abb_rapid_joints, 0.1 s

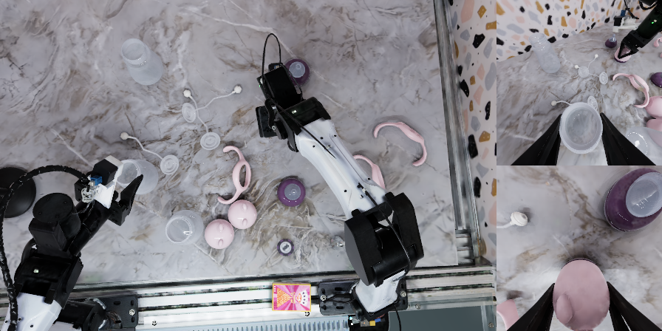R joints 23 120 88 -44 3 15, 419 -140 38, 24 4 -97, 13 -99 -1, 66. L joints -14 59 29 -4 16 12, 299 184 145, 70 -46 -55, -55 -83 -1, 48. Camera 221 -45 943, 10 -2 -99, -6 -100 1
T_ROB_R: MoveAbsJ [22.8,120.3,88.0,-44.0,2.8,15.4], vmax, fine, tool0;
T_ROB_R: g_MoveTo 65.8;
T_ROB_L: MoveAbsJ [-14.0,59.3,28.8,-4.3,16.0,11.7], vmax, fine, tool0;
T_ROB_L: g_MoveTo 48.4;

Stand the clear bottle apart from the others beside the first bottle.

T_ROB_R: g_MoveTo 55.0;
T_ROB_L: MoveAbsJ [-14.0,58.2,31.5,-7.5,16.1,11.8], vmax, fine, tool0;
T_ROB_L: g_MoveTo 42.9;
